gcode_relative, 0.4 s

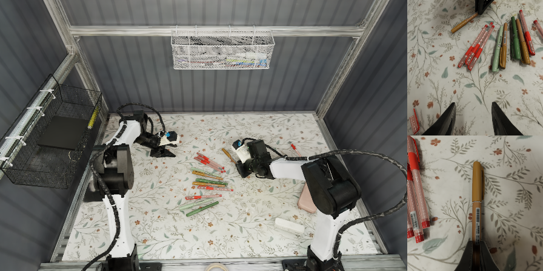R 415 -102 14, 53 37 -77, 57 -82 0, 10. L 445 184 92, 4 -75 -66, -98 9 -17, 46. Camera -134 61 877, 64 -1 -77, -2 -100 -1

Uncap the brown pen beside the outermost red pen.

T1 G91 G1 X0.5 Y0.6 Z4.2 A0.2 B0.0 C0.1 S6.0
T2 G91 G1 X0.0 Y0.0 Z0.0 A0.0 B0.0 C0.0 S46.3
